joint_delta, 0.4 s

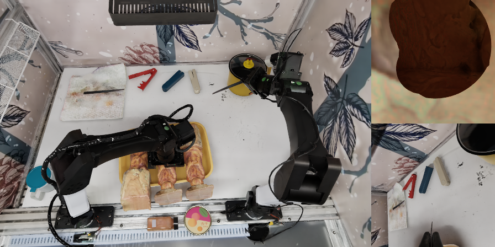R joints -10 82 76 -37 -32 35, 402 -283 264, 70 43 -58, -19 -67 -72, 1. L joints -60 107 80 -65 1 -63, 164 10 73, -3 3 -100, 5 -100 -3, 76. Camera -129 -45 883, 50 -3 -86, -4 -100 1

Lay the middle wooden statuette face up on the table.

R500500500500500500499 L488475661323478488459
